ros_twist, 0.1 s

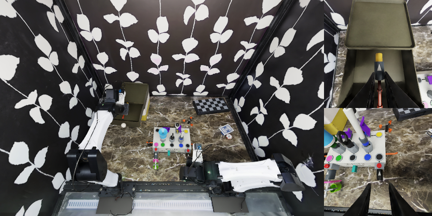R 138 -109 128, 71 7 -70, -1 -99 -11, 38. L 407 293 233, 63 -9 -77, -9 -100 3, 21. Camera -118 68 886, 63 -1 -77, 0 -100 1

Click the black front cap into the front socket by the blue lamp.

right_twist: {linear: {x: 0.043, y: -0.029, z: 0.081}, angular: {x: -0.05, y: 0.08, z: -0.03}}
right_gripper: {position: 0.039}
left_twist: {linear: {x: -0.003, y: 0.002, z: -0.051}, angular: {x: 0.03, y: 0.00, z: 0.02}}
left_gripper: {position: 0.006}
